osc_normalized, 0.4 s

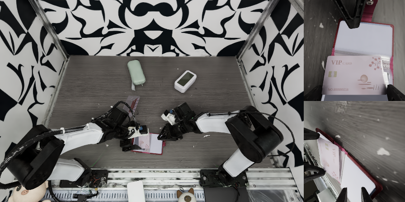R 181 -36 25, -15 72 -67, 13 -66 -74, 18. L 174 75 30, 3 -63 -78, -100 -4 0, 84. Camera -93 18 839, 51 -1 -86, 0 -100 1

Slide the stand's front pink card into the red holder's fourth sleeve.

[0.002, -0.001, 0.003, 0.000, 0.000, 0.002, 0.61, -0.011, -0.003, 0.014, 0.084, 0.002, -0.009, -0.76]
